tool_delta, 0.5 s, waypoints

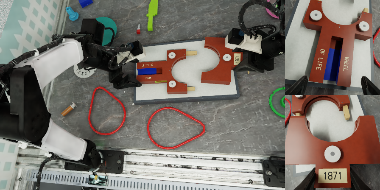R 171 631 307, -62 78 8, 18 4 98, 50. L -151 645 305, 64 77 -1, 12 -11 -99, 88. Camera 712, -19 93 32, 98 20 0

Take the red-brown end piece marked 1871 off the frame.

R512577483479499520490 L493501462517503488490
